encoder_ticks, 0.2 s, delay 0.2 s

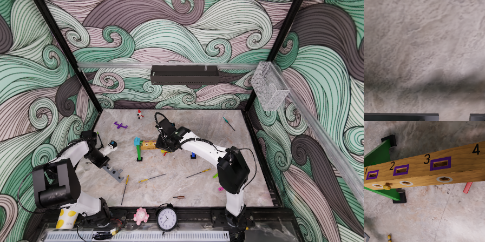R joints 47 108 90 -41 -3 58, 318 50 160, 32 42 -85, -9 -88 -47, 41. L joints 17 88 54 -51 4 51, 260 370 65, 11 -4 -99, -57 -82 -3, 5. Camera -134 -53 896, 65 -1 -76, 0 -100 1
2584,3272,3067,1583,2011,2711,41,2245,3050,2659,1471,2094,2631,5

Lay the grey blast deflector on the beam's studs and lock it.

2481,3215,3023,1592,1811,2712,41,2115,2899,2613,1498,2119,2416,0
